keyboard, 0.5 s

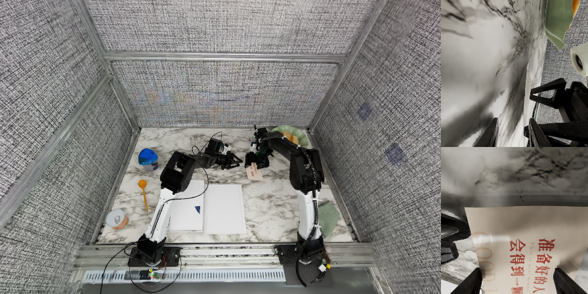R 188 838 564, -29 96 -1, 95 29 8, 72. L 117 842 591, 92 39 7, 39 -92 3, 32. Camera 868, 1 77 64, 100 -2 0

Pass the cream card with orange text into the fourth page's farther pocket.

R> x1 L> d34 f1 w3 e1 x5
